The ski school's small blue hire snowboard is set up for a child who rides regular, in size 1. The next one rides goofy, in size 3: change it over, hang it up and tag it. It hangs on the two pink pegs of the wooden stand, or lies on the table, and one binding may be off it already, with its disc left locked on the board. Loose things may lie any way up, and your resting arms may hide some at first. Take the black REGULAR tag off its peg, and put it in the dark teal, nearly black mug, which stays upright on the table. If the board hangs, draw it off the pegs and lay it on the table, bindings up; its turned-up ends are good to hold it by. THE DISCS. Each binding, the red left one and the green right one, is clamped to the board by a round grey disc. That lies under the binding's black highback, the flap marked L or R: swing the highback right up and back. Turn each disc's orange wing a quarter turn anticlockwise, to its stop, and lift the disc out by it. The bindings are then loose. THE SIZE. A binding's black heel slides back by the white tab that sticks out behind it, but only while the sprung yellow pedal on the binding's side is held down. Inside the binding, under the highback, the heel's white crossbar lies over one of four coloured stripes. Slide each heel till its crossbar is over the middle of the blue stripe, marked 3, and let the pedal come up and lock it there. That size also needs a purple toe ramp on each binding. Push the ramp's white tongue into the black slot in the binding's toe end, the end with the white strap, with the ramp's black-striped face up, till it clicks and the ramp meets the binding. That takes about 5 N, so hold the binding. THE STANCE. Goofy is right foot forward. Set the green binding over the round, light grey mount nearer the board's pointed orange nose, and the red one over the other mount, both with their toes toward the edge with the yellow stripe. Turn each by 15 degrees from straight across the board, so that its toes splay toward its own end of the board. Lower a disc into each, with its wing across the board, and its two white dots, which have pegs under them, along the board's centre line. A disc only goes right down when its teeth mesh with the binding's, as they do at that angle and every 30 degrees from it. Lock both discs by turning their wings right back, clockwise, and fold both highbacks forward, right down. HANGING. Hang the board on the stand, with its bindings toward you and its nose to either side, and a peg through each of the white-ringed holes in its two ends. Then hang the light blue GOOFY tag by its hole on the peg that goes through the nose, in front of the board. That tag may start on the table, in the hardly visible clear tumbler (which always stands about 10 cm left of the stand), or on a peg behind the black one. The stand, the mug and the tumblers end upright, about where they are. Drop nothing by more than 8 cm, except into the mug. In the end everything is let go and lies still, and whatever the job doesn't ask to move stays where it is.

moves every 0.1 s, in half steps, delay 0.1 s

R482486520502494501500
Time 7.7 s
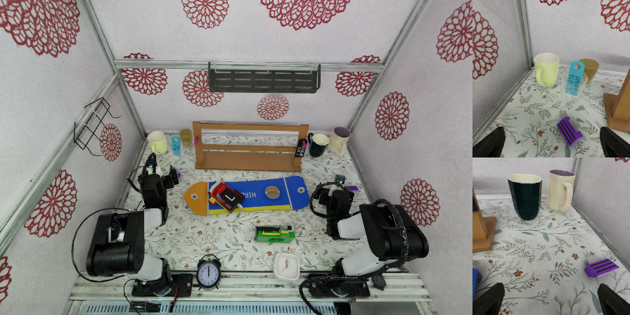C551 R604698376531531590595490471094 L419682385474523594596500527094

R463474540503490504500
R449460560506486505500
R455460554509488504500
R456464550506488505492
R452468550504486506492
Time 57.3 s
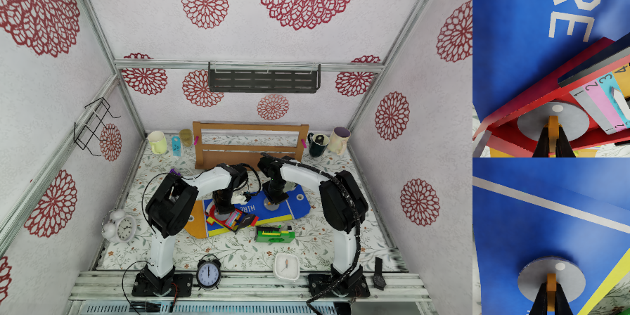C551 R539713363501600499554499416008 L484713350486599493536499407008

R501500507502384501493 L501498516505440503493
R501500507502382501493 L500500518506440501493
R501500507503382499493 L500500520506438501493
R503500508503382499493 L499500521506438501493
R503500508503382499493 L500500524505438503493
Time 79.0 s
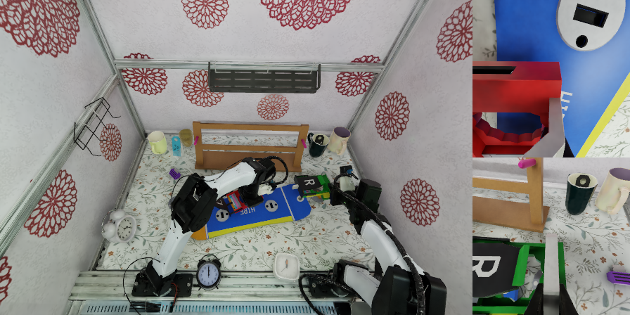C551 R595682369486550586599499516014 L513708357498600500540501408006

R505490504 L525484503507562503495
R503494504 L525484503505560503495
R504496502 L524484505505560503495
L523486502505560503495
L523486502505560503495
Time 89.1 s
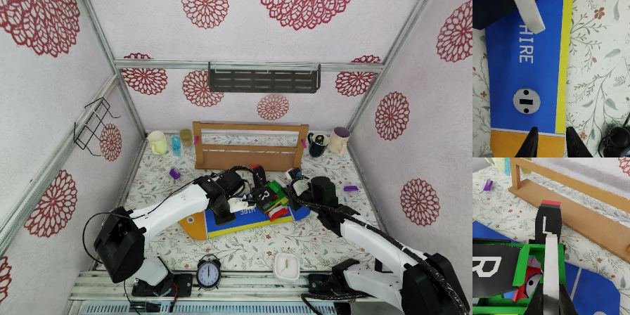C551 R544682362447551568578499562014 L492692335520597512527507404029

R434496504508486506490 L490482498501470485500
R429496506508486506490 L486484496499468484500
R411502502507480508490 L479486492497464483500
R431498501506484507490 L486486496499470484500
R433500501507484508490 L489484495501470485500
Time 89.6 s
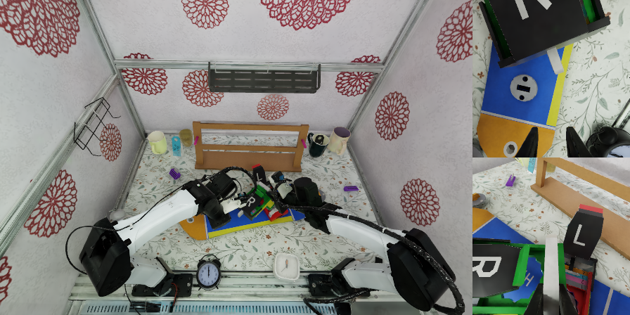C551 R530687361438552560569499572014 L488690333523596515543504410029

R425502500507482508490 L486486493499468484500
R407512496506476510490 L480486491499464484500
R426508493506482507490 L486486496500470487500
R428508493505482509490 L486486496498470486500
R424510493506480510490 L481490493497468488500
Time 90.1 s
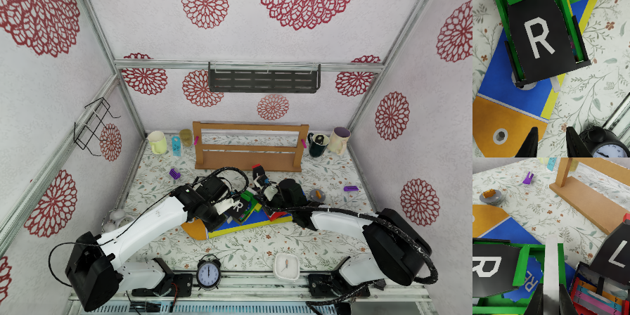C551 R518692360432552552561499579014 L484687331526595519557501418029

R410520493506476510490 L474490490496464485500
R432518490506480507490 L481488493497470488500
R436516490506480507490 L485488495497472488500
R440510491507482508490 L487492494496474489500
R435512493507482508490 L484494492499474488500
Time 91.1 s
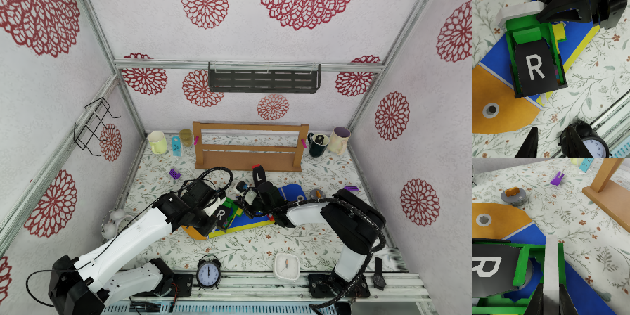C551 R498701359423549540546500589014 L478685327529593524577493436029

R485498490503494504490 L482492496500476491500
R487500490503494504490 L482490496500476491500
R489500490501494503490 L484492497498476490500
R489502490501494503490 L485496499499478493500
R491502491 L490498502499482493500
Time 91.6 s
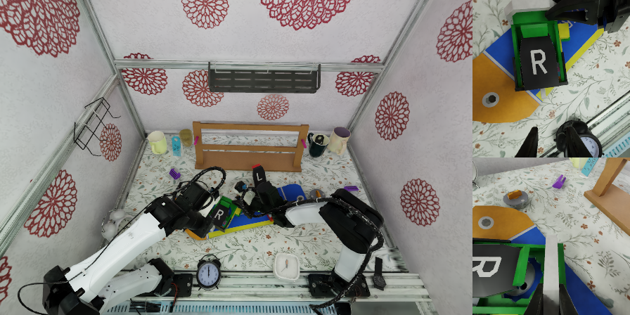C551 R497701359421548539545500589014 L475684325530592526583489445029

R494504493 L496498503500488496500
L497500505502492496500
L497500505502494496500
L499500506502494496500
L501496507504494497500
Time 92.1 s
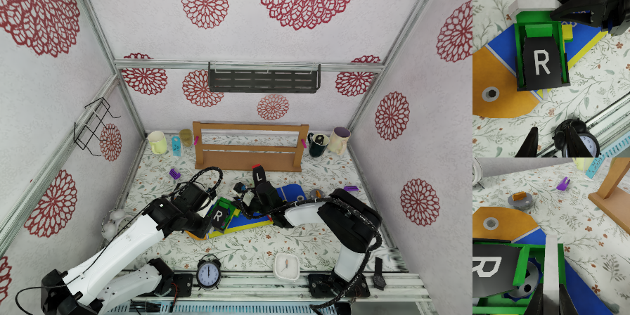C551 R496701358420547538543500590014 L474684324529592526585487449029

R503504499 L504496506
R503504499 L504496506
R503504499 L503498504
R503504499
R503504499
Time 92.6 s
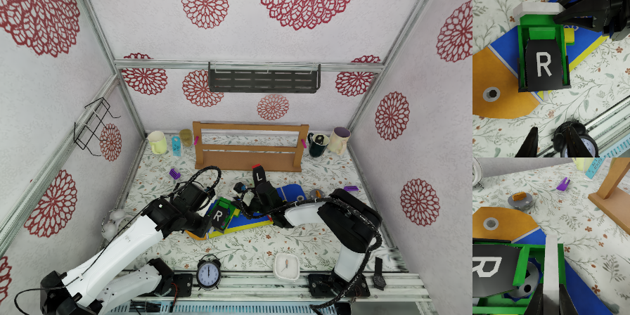C551 R495701358420547538543500590014 L474683325530591528586487451029

R503504499
R503504499
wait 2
R499510497499500502490
R496518494499500506490
R496522494499500506490
R497518492
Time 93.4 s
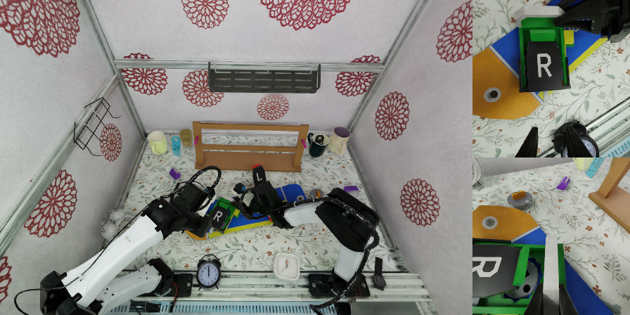C551 R496703358420547538543500590014 L474683325530591528586487451029

R495502496499500506490
R496496498
R496496498
hold
hold
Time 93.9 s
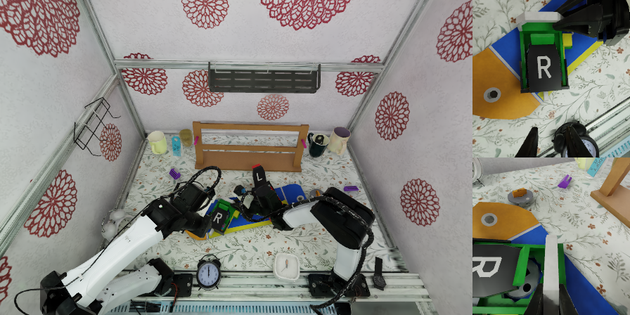C551 R495704357419545538542500591014 L474684325530591528586487451029

hold
R499502497
R499506497
R501510498
R501512498
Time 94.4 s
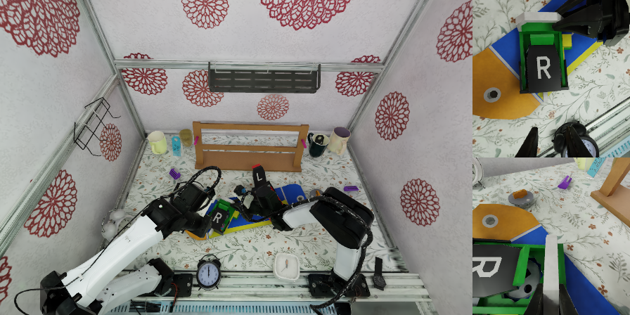C551 R495705357419545538543501590014 L474684325530591528586487451029

R500510500
R500508500
R500504500
R503504499
R503506499
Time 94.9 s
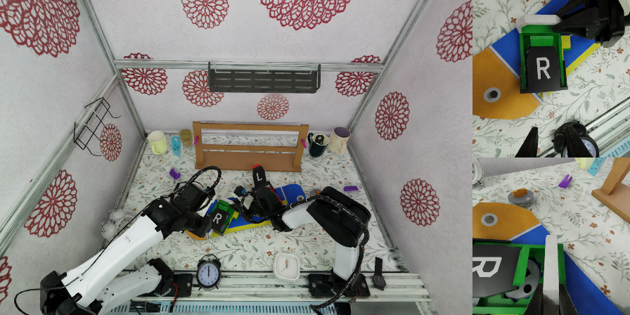C551 R495706357418544538543502591014 L474684325530591528586487451029

R503506499
R503506499501500498519
R503506499499500497519
R503506499499500497516
R505512498
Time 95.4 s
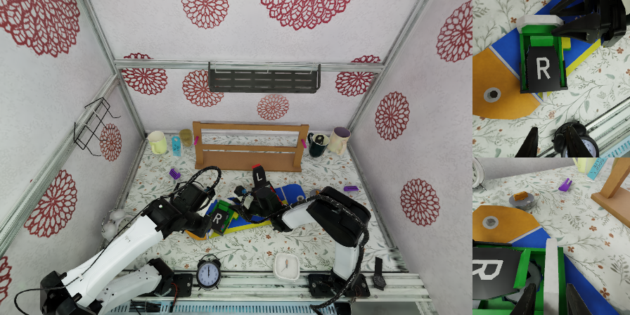C551 R494705357418542538542501591031 L474684325530591528586487451029

R505514498498502495500
R505514498498502495500
R517502492498502495500
R530492488498502495500
R540478486
R541456488
R527456486496504500500 L500530500503498504500
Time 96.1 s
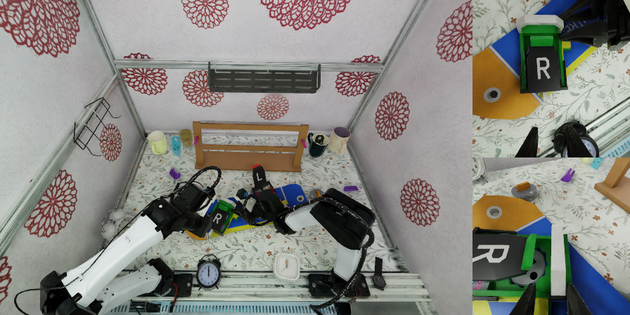C551 R498706354419546536542503591032 L474684325530591528586487451029

R518474482484506497500 L500560500506496507500
R510492474474508494500 L501582503511492510500
R509500482478508496500 L503552512511490505500
R505498480476510495500 L507544523517488501500
R503494484476512495500 L509546528520486500500
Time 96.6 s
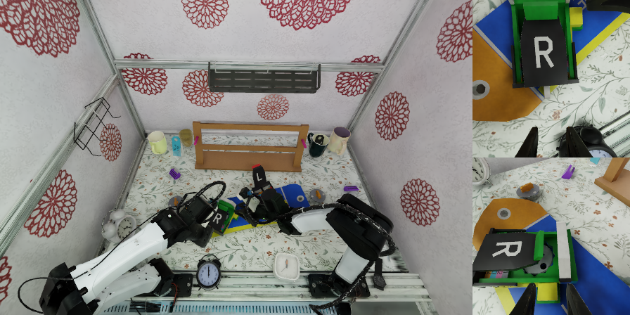C551 R501703350420550534545511589032 L473696322523593528587493451029

R501486483475512497500 L506566520520488505500
R498480490481512498500 L507552519515488505500
R498478490475516497500 L509520524513490500500
R497480488467518495500 L511496527513490495500
R498480486461522493492 L508492521511492496500
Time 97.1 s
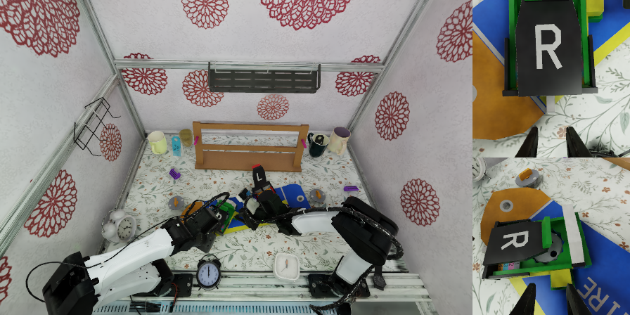C551 R501705345425559529550523583032 L473707323518592534589500454029

R500482487458524491492 L504496515507494499500
R502486487456526490491 L501498512504496500500
R504490491455526488495 L500498509
R506490496455528488492 L499500506
R507492499454528485494 L498500504
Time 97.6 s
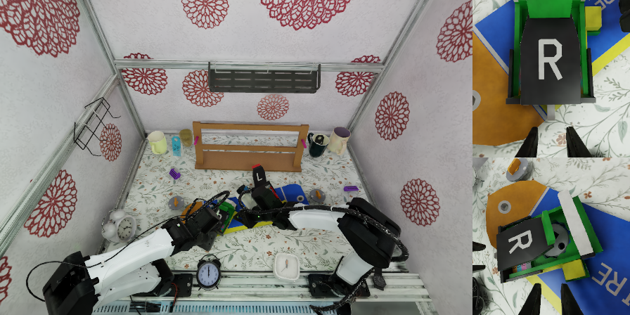C551 R500704343431569522562540568020 L474706325519591538589500455029

R508498506452528484491
R510506511451526481493
R513512506463520485500
R516510508471516486491
R516508508475514488492
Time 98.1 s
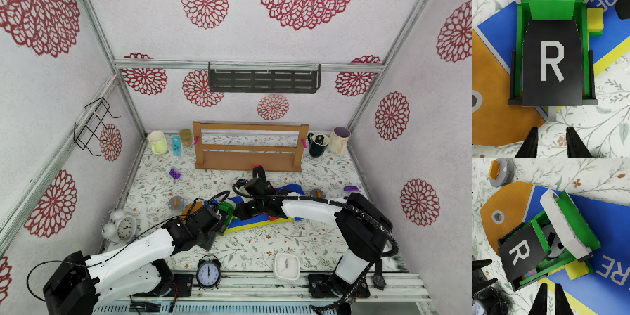C551 R499703344439578514573549548004 L474706325518590539590500456029

R509500518477514492500
R508498521479514492500
R508498520479512492500
R507498512486508493500
R508498506489506495500
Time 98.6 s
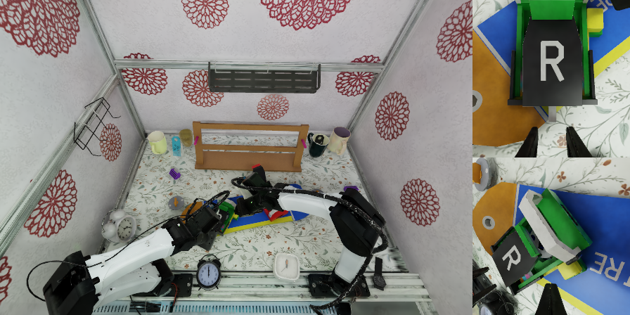C551 R499704347443582509578550536000 L474706325518590538590500456029

R510496502493504497500
R507494503
R506492507
R503492508
R503492508
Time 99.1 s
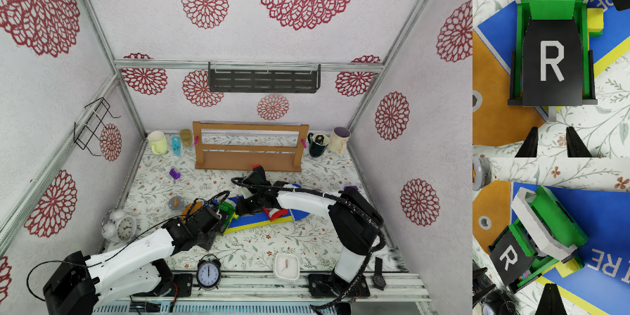C551 R500704347445583507580550533000 L474706325518590538590500456029

R502496505
hold
hold
hold
hold
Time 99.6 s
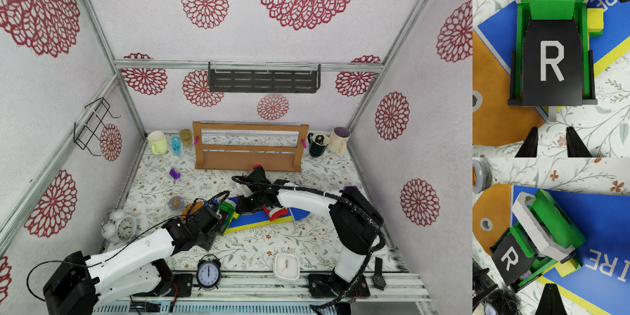C551 R500703347445583507580550532000 L474706325518590538590500456029

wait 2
R500510504 L501510503498500499500
R501522507 L502520505496498498500
R501528507 L504530506
R497530505 L506534510
R496530503 L511528514
R498532499 L516522518
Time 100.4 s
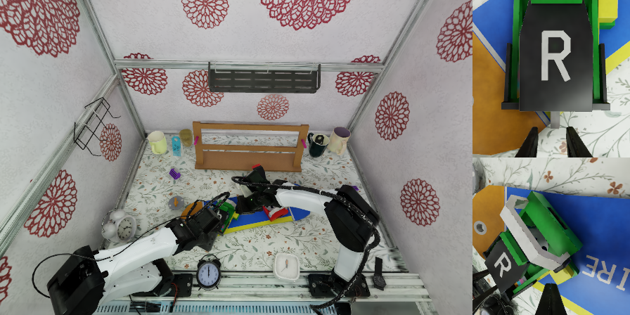C551 R500706349445584507581550532000 L473711325516592536590501457029

R499532497 L516514518503502495500
R499530497 L514508513503502495500
R500526496 L509504509
R501526494 L506502505
R504526491 L503502504
